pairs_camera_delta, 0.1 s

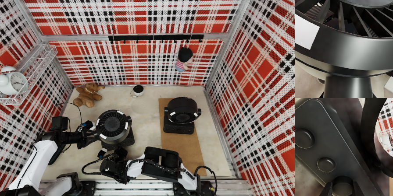R -174 298 868, -23 -40 89, 38 -88 -29, 26. L -287 210 788, 69 13 72, 46 68 -57, 35. Camera 902, -1 -63 -77

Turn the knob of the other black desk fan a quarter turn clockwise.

R: position x=+2 y=+2 z=+2 rotation rx=+0.0 ry=+0.0 rz=+1.8 grip=+19 | L: position x=+0 y=+3 z=+2 rotation rx=-0.5 ry=-0.2 rz=+0.3 grip=-35
